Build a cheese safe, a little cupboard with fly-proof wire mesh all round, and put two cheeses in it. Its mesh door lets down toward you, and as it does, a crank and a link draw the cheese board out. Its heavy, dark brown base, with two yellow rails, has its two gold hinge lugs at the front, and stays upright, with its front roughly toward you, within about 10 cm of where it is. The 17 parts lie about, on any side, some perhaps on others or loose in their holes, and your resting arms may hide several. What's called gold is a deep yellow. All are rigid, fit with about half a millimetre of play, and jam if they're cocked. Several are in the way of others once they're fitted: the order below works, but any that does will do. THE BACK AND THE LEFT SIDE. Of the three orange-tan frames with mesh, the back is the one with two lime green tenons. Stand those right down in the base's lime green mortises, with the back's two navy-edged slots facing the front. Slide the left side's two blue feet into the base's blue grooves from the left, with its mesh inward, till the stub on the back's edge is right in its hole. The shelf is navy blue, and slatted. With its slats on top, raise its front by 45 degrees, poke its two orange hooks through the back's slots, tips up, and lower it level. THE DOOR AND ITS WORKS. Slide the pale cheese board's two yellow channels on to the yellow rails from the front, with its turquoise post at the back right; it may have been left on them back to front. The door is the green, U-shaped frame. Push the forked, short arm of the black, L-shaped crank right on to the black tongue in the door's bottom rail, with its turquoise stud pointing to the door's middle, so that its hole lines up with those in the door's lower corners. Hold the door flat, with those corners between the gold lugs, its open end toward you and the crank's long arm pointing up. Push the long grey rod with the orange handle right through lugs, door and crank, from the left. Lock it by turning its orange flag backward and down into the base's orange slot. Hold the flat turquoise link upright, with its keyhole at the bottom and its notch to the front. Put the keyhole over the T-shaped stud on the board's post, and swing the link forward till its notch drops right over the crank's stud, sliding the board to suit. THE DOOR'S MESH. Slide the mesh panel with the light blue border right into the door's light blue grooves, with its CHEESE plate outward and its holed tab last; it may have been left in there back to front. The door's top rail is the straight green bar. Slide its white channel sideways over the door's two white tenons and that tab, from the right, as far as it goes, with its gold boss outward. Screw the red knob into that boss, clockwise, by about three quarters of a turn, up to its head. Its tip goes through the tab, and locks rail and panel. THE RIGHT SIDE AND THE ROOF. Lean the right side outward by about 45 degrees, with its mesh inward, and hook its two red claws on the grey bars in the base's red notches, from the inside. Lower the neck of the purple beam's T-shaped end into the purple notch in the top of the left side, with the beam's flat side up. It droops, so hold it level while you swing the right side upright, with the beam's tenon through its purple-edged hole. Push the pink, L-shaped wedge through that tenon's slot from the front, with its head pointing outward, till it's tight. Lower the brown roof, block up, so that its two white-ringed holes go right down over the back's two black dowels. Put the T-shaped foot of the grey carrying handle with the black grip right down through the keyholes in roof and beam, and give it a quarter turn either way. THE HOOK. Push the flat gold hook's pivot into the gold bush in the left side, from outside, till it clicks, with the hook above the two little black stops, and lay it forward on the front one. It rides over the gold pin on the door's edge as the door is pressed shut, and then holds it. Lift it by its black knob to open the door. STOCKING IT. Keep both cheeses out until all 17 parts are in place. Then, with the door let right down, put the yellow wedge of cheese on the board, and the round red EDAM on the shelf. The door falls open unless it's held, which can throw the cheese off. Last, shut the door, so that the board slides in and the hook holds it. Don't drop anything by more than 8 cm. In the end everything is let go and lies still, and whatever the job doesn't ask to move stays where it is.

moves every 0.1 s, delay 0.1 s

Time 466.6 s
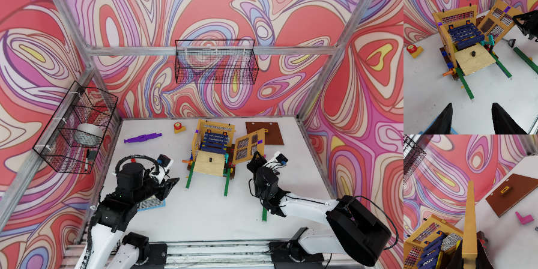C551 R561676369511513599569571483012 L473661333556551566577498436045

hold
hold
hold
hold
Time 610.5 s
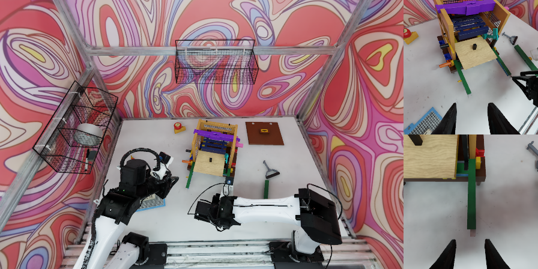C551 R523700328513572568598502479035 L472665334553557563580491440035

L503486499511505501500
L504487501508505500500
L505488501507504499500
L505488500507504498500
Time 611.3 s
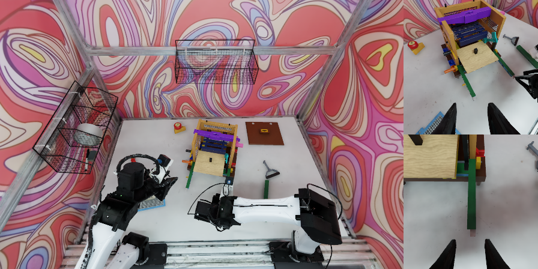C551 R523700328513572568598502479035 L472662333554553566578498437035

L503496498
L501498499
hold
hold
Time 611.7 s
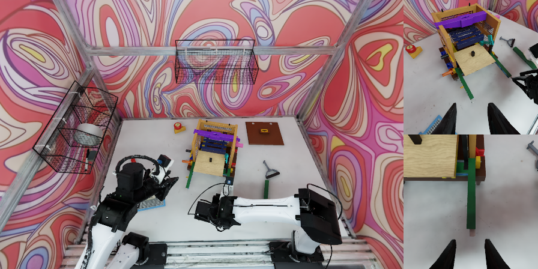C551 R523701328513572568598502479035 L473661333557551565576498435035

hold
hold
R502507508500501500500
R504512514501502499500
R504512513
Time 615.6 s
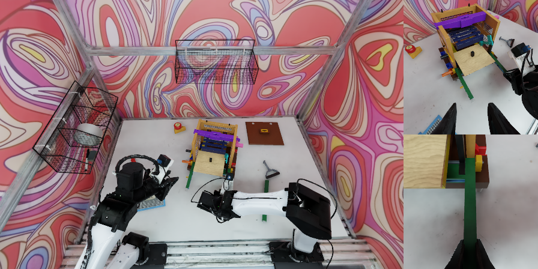C551 R526710337514572568598501478014 L473661333557551565576498435035

R501500500500500500507
hold
hold
hold
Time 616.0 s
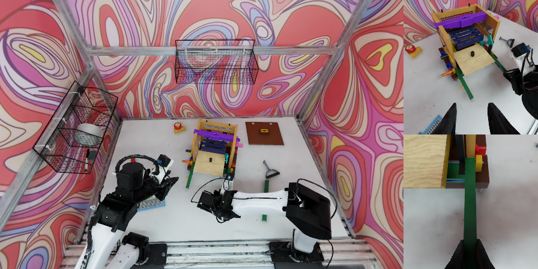C551 R526710337514572568598501478014 L473661333556551565576498435035

R501489500499500501500
R501478501498500501500
R502468504497500501500
R503460506497500502500
R503455511499500502500
R504453514500500502500
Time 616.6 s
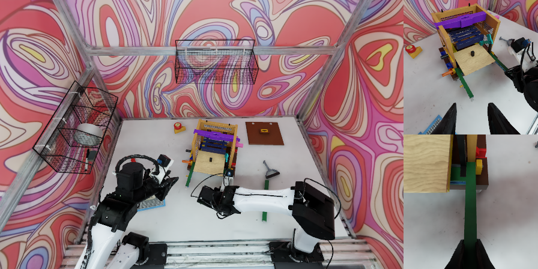C551 R526705338514577563598500479014 L473661333556551565576498435035

R505453519
R506452523502501502500
R507453528503501502500
R509454531504501501500
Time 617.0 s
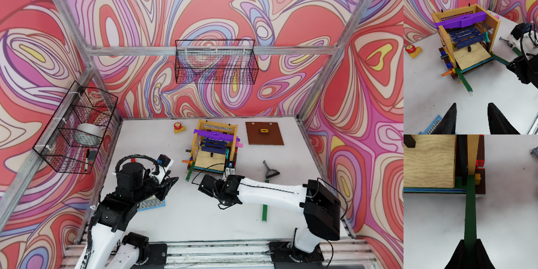C551 R526696340513581557598499479014 L473661333556551565576498435035

R510457535505501501500
R510459538506501501500
R511463542507501501500
R511467544507501501500
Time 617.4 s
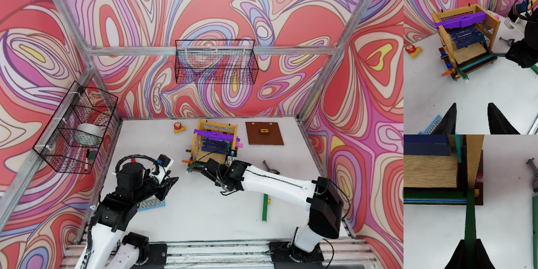C551 R528688347512584552598499480014 L473661333556551565576498435035

R511473543506501500500
R509479538505501499500
R508484534504501499500
R506488526505501498500
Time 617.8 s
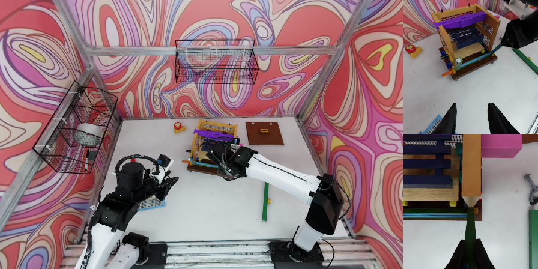C551 R530682357510585551598501479014 L473661333556551565576498435035

R506490524505501499500
R505491523506501499500
R506491525506502499500
R506492525506502498500
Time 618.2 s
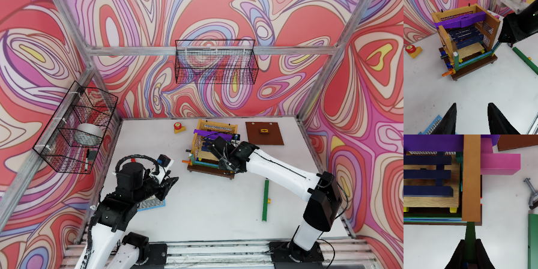C551 R530681359509586550598501480014 L473661333556551565576498435035

R506492525505501498500
R506493525505501499500
R505493523505502499500
R504494520505502499500
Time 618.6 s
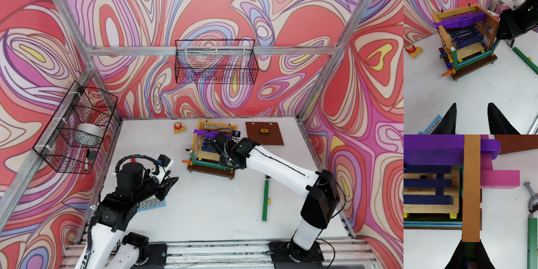C551 R531681363509586550598501480014 L473661333556551565576498435035

R504494517506501498500
R504495516506502499500
R504495515506502499500
R504495515506502499500
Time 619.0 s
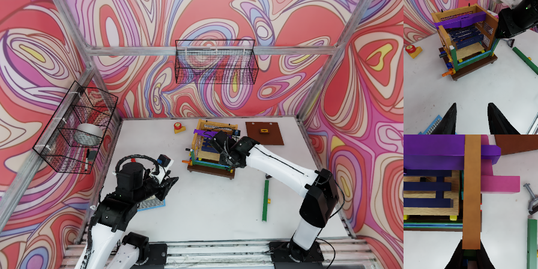C551 R531680363509586550598501480014 L473661333556551565576498435035

R503495514506501499500
R502495512505501499500
R502495509505501499500
R501496506504501499500
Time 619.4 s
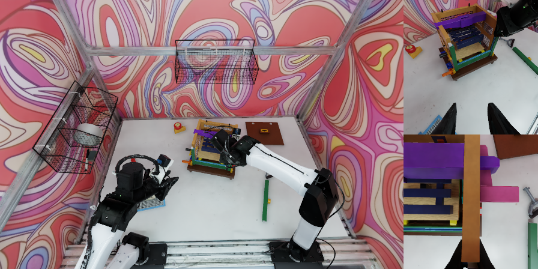C551 R532680366510585551598501480014 L473661333556551565576498435035

R501496504503501499500
R501496503
R501496502
R501497502
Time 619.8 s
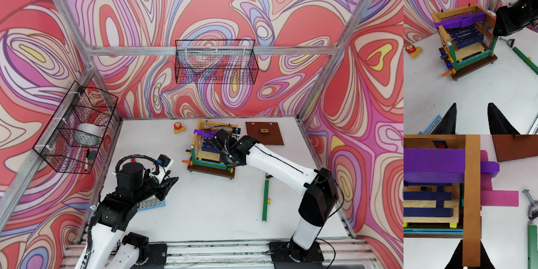C551 R532680366510585552598501480014 L473661333556551565576498435035

R501497502
R501497502
R501497502
R500497502
R500497502502501500521
R500497502501501500521
R498502496498500502513
R494511487492497502500
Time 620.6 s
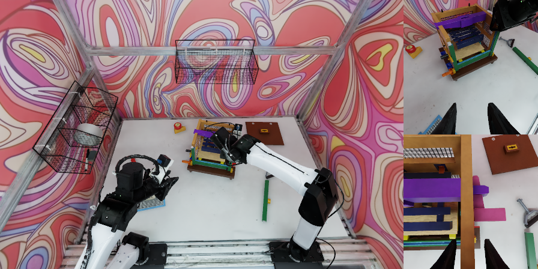C551 R534676371515579560597500475034 L473661333556551565576498435035

R493514485491496503500
R494514485491496503500
R494513486491497503500
R495512488492497502500
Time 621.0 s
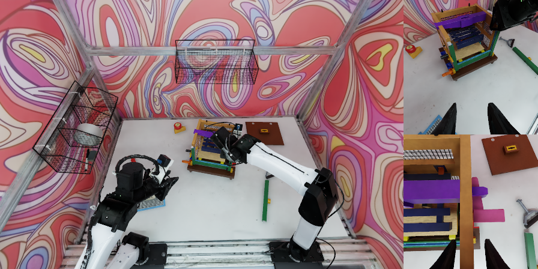C551 R534677370514580559597500476035 L473661333556551565576498435035

R495508491494498502500
R496505494496498502500
R497503496
R498502498
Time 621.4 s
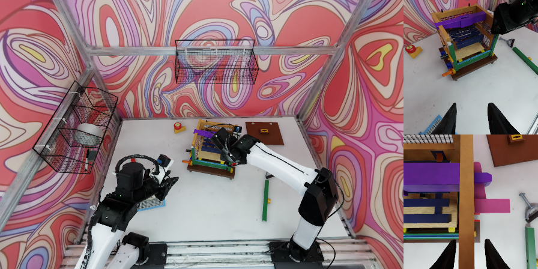C551 R533679368512583554597500478035 L473661333556551565576498435035

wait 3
R500498501
R500499501
R500498501
R500498502
R500499502
R500499501
R500499501
R500498502
R500499501
R500499501
R500499501
R500499501
R499487492 L495506501500500505514
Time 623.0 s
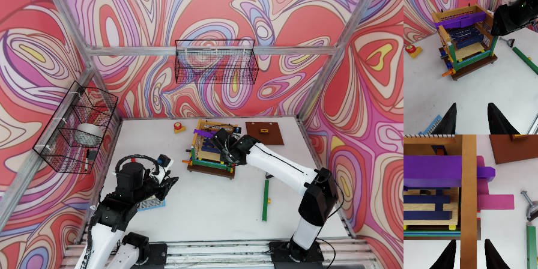C551 R532680367511584553598501478035 L473661333556551565576498435035

R498475483500499501500 L490512502499500510514
R497464475500498501500 L485518502497500514507
R500466480 L487516500497500512500
R512467477500494505500 L484520499496502515500
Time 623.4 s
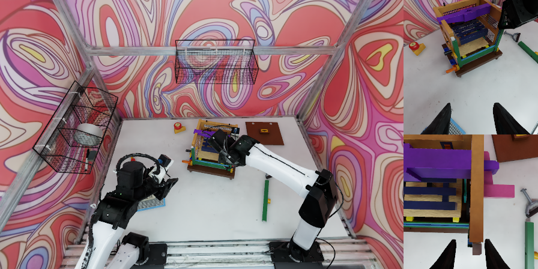C551 R530675363510584553598500481035 L470663334552556565577503436048

R523471473498489508500 L481524498495503519500
R528478470498482509500 L477529499493505522500
R525482472499478511500 L476532498492506524500
R518489477502475511500 L475533497491508524500
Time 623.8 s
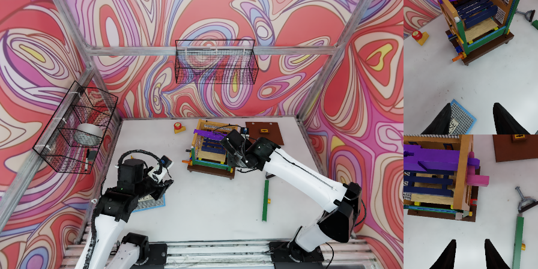C551 R537667355500584554599507490035 L465670335543567561575512435048

R511493480504473511500 L475532495490510524500
R508493482507472510500 L474531495489511524500
R506489483510472509500 L475530495488512523500
R505487484514472508500 L475530494488513522500
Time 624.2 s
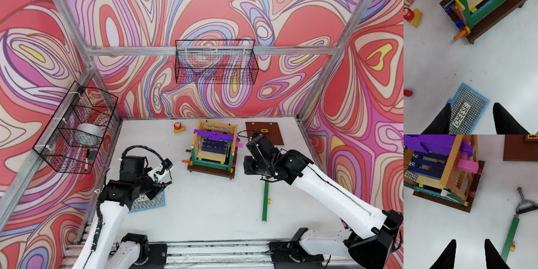C551 R547666347479581554598515514035 L456681336528583549565521427048

R505487485516472508500 L475530494487514520500
R505487486518473506500 L475528493486515519500
R504486487519474505500 L475528494485516518500
R502485487521474504500 L476528494484517516500
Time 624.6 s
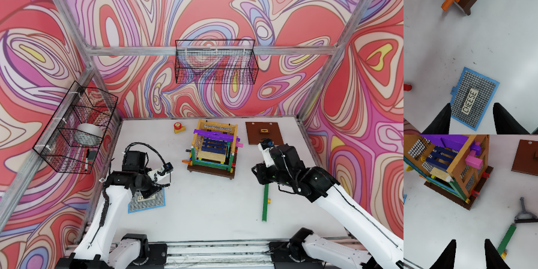C551 R552665342466573559593517533035 L450689337518592536554522418048

R502486487521475503500 L476528492483517515500
R497487491516480503500 L483518491487514511500
R496486491516481502500 L485516491488513509500
R496487492516483502500 L487514491488513507500
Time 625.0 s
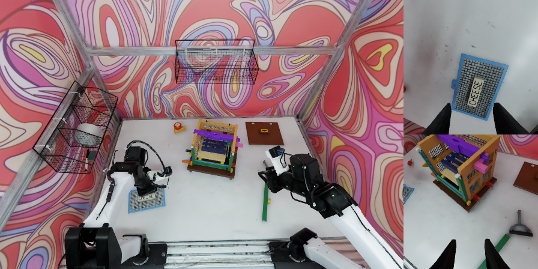C551 R556662338453561564585510552035 L443697338508597521538516409048

R499491492515484501500 L486516491487512507500
R496491493512487501500 L490513489489509505500
R492489496509489502500 L492510488490508504500
R491489498507491503500 L493508489490507503500
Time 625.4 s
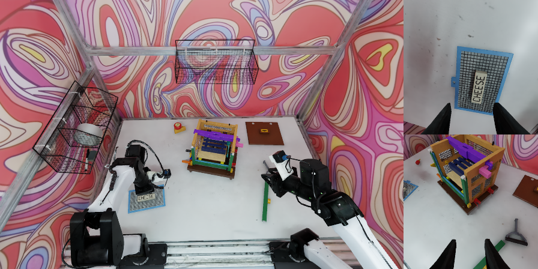C551 R558661336449555566580503560035 L439701338504599514529512405048

R492493499504493503500 L493510489489507503500
R493494499503495503500 L494510488489506502500
R494494499503495503500 L494509487489506502500
R495495500503496502500 L494509487489506502500
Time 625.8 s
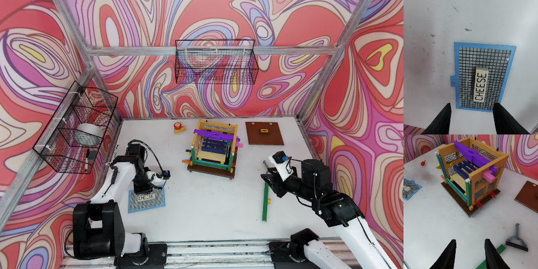C551 R557661336446553565578503563035 L437703339502600508524507403048

R497496500502498501500 L495508487490506502500
R498497500 L497506486491504501500
L499503486492503500500
L500502486493502500500
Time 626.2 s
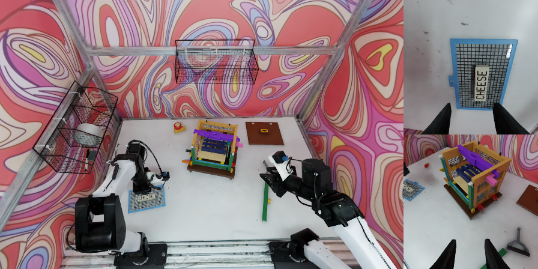C551 R556660336444552565577503564035 L436705339501600505521505402048

L500502486493501500500
L500502486493501500500
L501502487494501500500
L501501491496500500500
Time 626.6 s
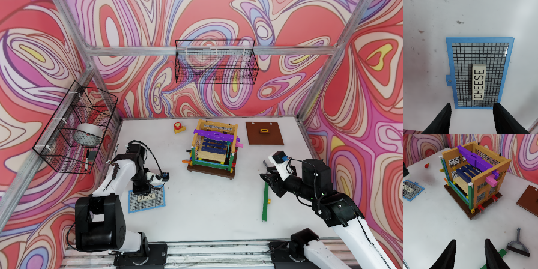C551 R556660336444552565577503564035 L436705338501600502520502402048

L500501494
L500501497
hold
hold
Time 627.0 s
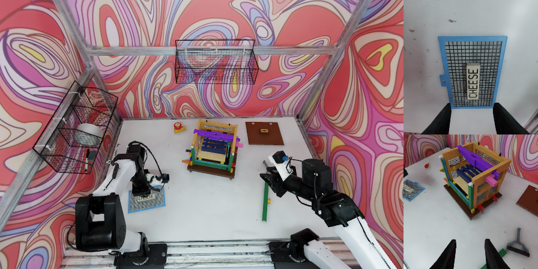C551 R556660336444552565577503564035 L436705336501600499520499402048

hold
L501514499
L502524498500501500500
L502531498
L502524502
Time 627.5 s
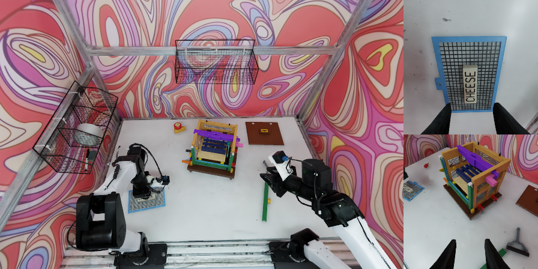C551 R556660336444552565577502564035 L436709334501600498520497402048

L501520506503500500500
L501517508504500500500
L501517506
L501516505
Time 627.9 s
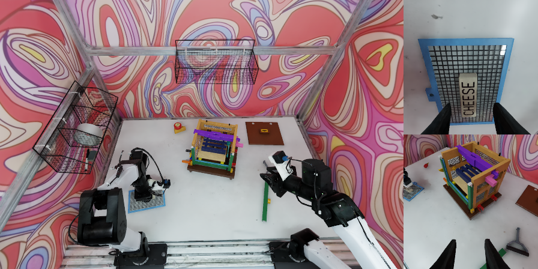C551 R556660336444552565577502564035 L436716334501600497520497402048

L501513505
L501509504
L501509503
L501510502
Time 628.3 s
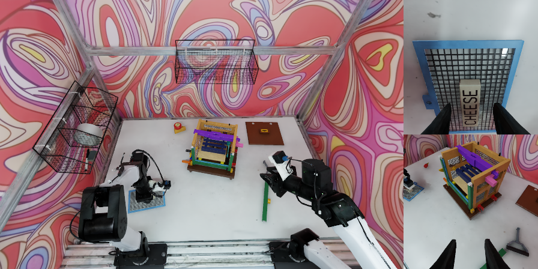C551 R556660336444552565577502564035 L436718335501600499520499402048

L501512501
L501511501
L501507502
L501505502
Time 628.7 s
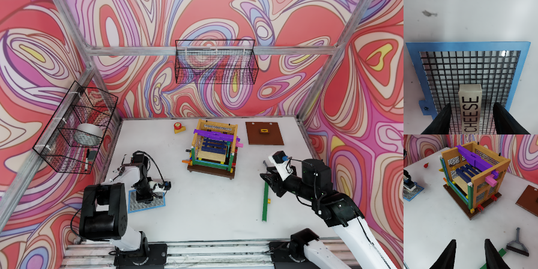C551 R556660336444552565577502564035 L436721335501600499520498402048

L501504502
L502503501
L502503500
L501503500
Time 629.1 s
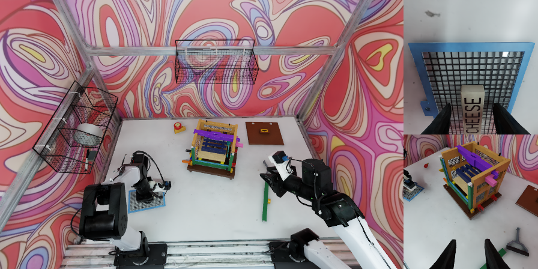C551 R556660336444552565577502564035 L436721335501600499520499402048

L502503500
L502502500
hold
hold
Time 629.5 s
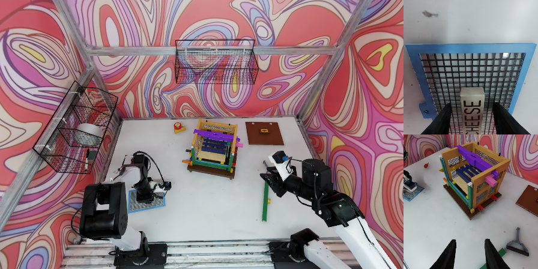C551 R556660336444552565577502564035 L436722335501600499520499402048

hold
hold
L500500500500500499460
L500500500500500499460
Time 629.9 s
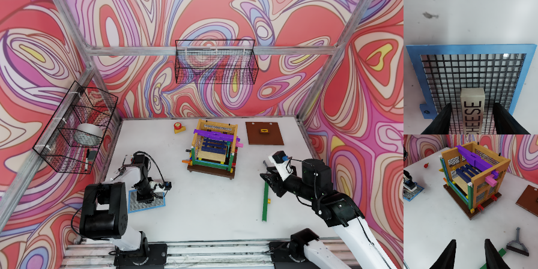C551 R556660336444552565577502564035 L436722335500600500519500402039

L500500500500500499471
L500500499500500499477
L501500499500500499477
L501500499500500499477
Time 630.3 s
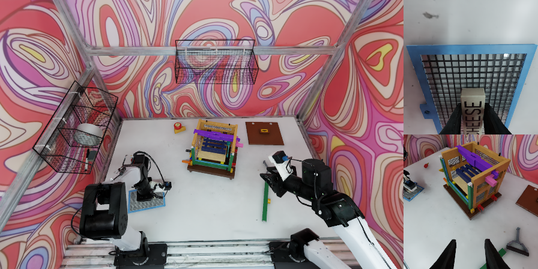C551 R556660336444552565577502564035 L436722335501600500519500402024

L501496499
L501492499
L501483500
L502474500
L500463502
L499456505
L499466503
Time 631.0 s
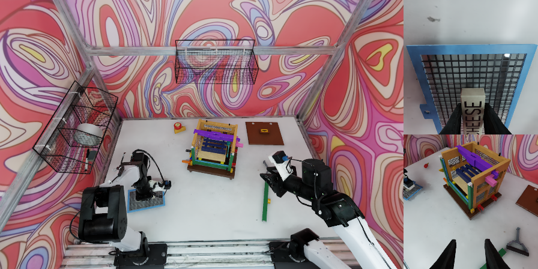C551 R556660336444552565577502564035 L436716335501600499519499402024

L498478499
L498489496
L498491499
L498491502
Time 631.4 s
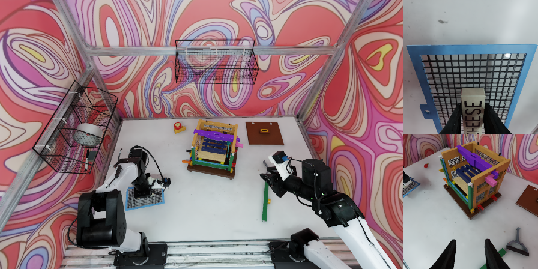C551 R556660336444552565577502564035 L436711334502600498519498402024

L498491503
L498492504
L499493504
L499496503
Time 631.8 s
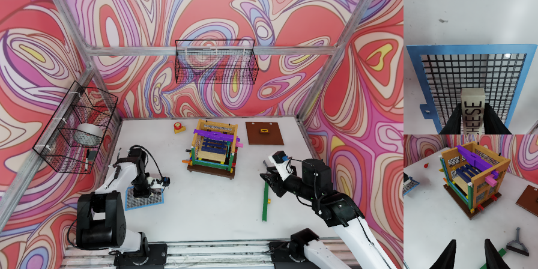C551 R556660336444552565577502564035 L436709335502600499519499402024

hold
hold
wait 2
L510494504506504504490
L520487508511509507490
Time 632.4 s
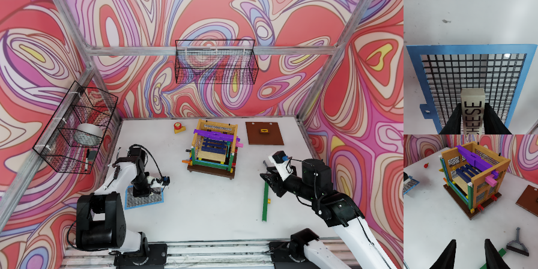C551 R556660336444552565577502564035 L436709335502600500519499402024

L528480512517511509490
L529480512519510509490
L525483512519508509490
L524485513520507510490
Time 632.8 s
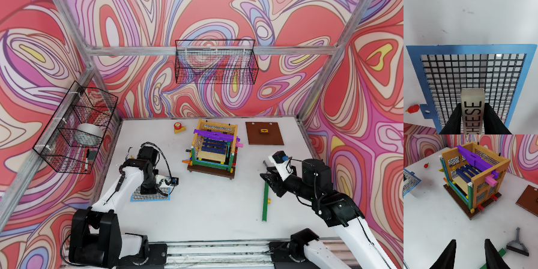C551 R556660336444552565577502564035 L446701338497599517503517401024

L524484515521506509490
L525481517523506508490
L525479520524505507490
L526477521526504506490
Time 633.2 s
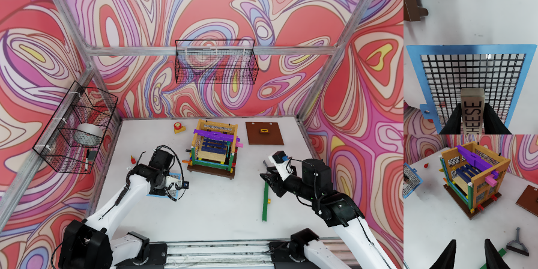C551 R556660336444552565577502564035 L456695340494593535488534407024

L527477522527503504490
L528475523528503503490
L529472525529502501490
L531469526530502500490
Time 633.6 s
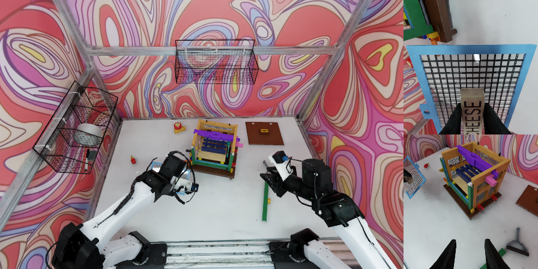C551 R556660336444552565577502564035 L467689344495583555476552418024

L533467527531502497490
L534464527532502496490
L536462527532502494490
L538459527533501492490
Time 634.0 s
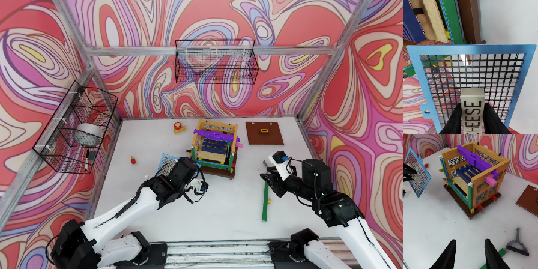C551 R556660336444552565577502564035 L477682348501568573469570435024

L539457526532501490490
L540458526532501488490
L541456525531500486490
L542454524531500484490
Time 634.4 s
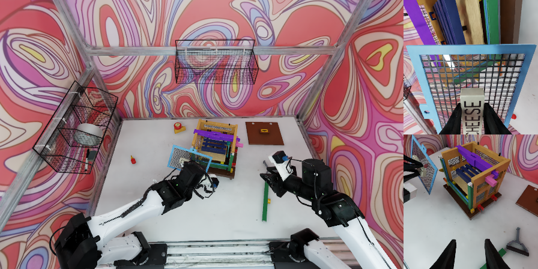C551 R556660336444552565577502564035 L490673354510548587470585457024

L543451523530500481490
L543448521529500478490
L542446519528500475490
L543442518527500473490
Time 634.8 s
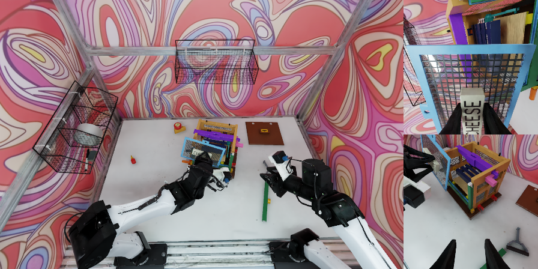C551 R556660336444552565577502564035 L503666360518527595477595478024

L530447513522499476490
L516453508517498479490
L504462502512497484490
L501471501509497487490
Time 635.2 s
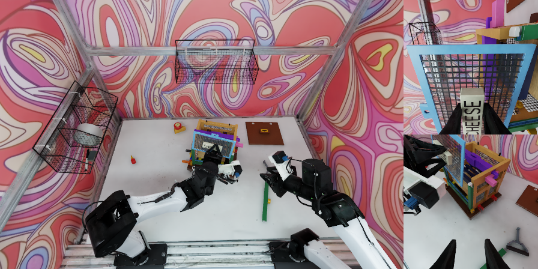C551 R556660336444552565577502564035 L512659364523511597489599492024

L501477500507498490490
L501480500506498490490
L501482500505498491490
L501485500504499493490
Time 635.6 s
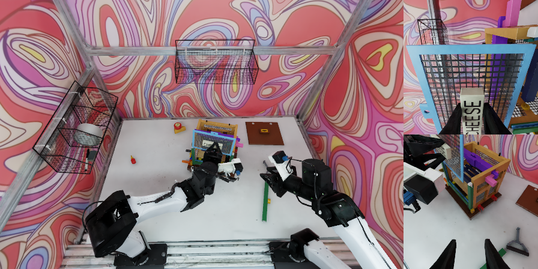C551 R556660336444552565577502564035 L512655364522506597493600495024

L500490501503499494490
L500495501502500496490
hold
hold
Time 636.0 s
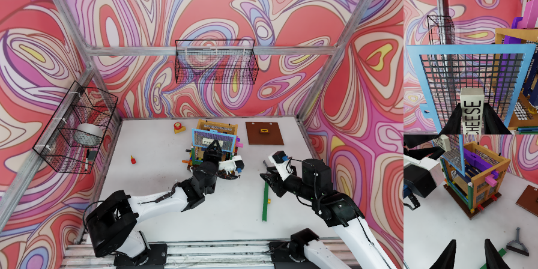C551 R556660336444552565577502564035 L512652364521501598499600499024

L500502500
L500503500
L500503500
L500503500
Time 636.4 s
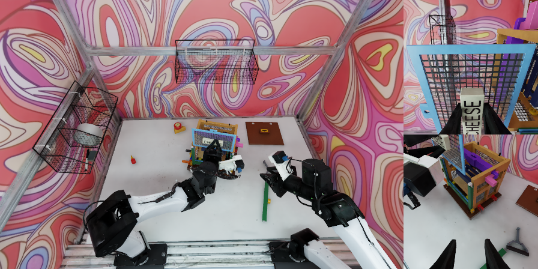C551 R556660336444552565577502564035 L513651364521501598500600499024

L500503500
L500503500
L500503500
L500503500
L500503499
L500503499
L500503500
L499503500
L499503500
L500506504
L500509508
L500510510
L500506508
L500502505
